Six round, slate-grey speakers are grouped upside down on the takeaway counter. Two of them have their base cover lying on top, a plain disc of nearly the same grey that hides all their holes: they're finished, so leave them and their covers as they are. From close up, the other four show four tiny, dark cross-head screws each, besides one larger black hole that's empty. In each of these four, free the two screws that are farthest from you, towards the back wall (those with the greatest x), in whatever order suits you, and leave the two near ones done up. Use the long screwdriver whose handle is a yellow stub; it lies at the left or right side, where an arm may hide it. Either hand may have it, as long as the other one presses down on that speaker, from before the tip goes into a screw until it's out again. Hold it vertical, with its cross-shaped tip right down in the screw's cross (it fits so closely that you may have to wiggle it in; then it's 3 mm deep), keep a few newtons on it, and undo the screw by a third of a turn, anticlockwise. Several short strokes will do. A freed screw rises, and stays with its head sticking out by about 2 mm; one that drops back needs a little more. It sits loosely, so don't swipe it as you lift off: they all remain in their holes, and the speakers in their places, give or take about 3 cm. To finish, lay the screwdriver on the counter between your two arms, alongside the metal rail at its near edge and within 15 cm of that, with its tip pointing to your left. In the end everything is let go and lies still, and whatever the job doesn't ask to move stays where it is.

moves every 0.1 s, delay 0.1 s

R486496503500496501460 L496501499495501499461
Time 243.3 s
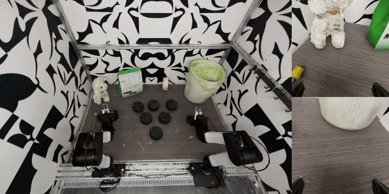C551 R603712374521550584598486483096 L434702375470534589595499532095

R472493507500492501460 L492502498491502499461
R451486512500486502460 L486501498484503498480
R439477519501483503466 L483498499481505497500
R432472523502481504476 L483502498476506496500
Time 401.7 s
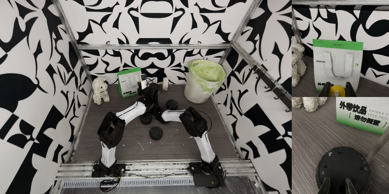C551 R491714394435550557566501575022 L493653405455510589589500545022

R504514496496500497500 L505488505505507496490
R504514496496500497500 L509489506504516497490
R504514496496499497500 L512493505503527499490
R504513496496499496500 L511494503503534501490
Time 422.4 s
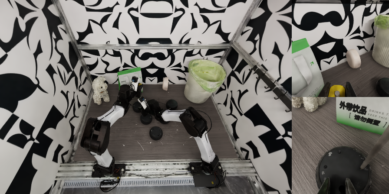C551 R491714394435550557566501575022 L496659404544510589590501456022

R504514496496500496500 L481526506494466505490
R504514496496499496500 L481526504494466506490
R504514496496499496500 L481525503494467506490
R504514496496500496500 L481525503494467506490
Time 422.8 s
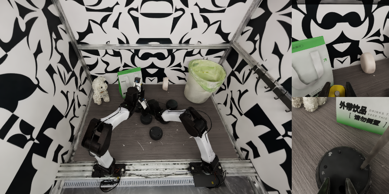C551 R491714394435550557566501575022 L496658404518510598598502481022

R504514496496500496500 L483524504494467506490
R504514496496500496500 L486523505494468506490
R504514496496500497500 L490523505494473507490
R504514496496500497500 L494522505495479506490
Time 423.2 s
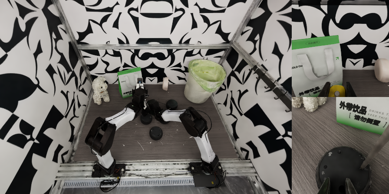C551 R491714394435550557566501575022 L495658404493510599600501507022

R504514496496499496500 L494517505496485505490
R504514496496499496500 L494512505497490504490
R504514496496499496500 L494508505498493503490
R504514496496500496500 L496505505499495503490
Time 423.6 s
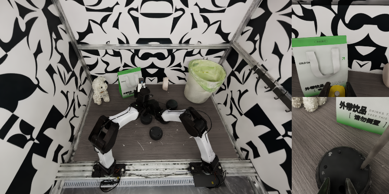C551 R491714394435550557566501575022 L494658404484510598599500516022

R504514496496500496500 L495453503508495498490
R504514496496500496500 L494402502516495492490
R504514496496500496500 L495437503509496497490
R504514496496500497500 L495493500500497503490
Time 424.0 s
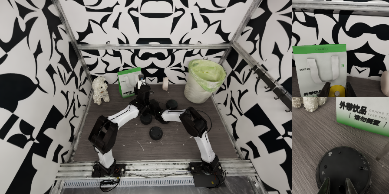C551 R491714394435550557566501575022 L495640405483501599598492517022

R504514496496499497500 L494533499492497508490
R504514496496499496500 L498546505490497510490
R504514496496500496500 L499530506493497508490
R504514496496500496500 L499517505496497506490
